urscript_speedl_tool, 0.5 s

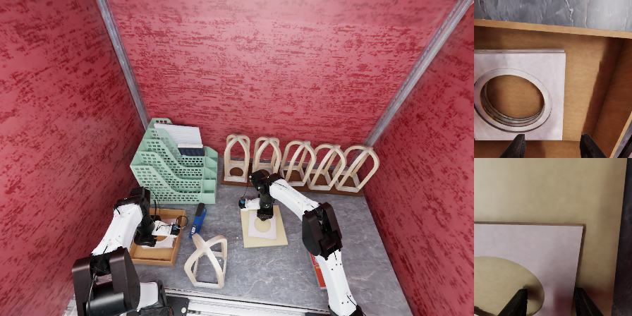R 149 848 450, 0 100 -1, 7 1 100, 39. L -303 791 311, 0 100 0, 2 0 -100, 45. Camera 872, 2 72 69, 100 -3 0

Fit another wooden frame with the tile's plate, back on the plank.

speedl(in_tool([-0.010, 0.009, -0.077, 0.00, 0.07, 0.06]), a=5) # right
rq_move(142) # right
speedl(in_tool([0.000, 0.000, 0.000, 0.00, 0.00, 0.00]), a=5) # left
rq_move(125) # left
